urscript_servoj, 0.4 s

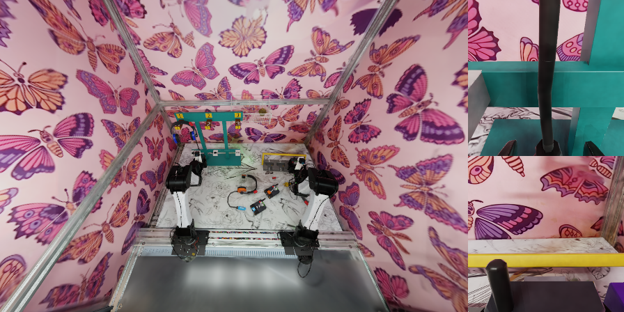R joints -12 125 39 85 -8 -2, 481 -386 86, 100 -8 -2, -8 -100 2, 64. L joints 2 128 52 67 1 1, 537 322 67, 99 2 -15, 2 -100 0, 48. Camera -107 35 872, 63 3 -78, 2 -100 -2
servoj([-0.2138, 2.1888, 0.6762, 1.4888, -0.1343, -0.0365]) # right
rq_move(76) # right
servoj([0.0348, 2.2264, 0.9016, 1.1706, 0.0231, 0.0105]) # left
rq_move(120) # left

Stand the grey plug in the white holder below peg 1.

servoj([-0.2025, 2.1996, 0.6720, 1.4594, -0.1227, -0.0275]) # right
rq_move(116) # right
servoj([0.0351, 2.2533, 0.9063, 1.1655, 0.0398, 0.0146]) # left
rq_move(119) # left
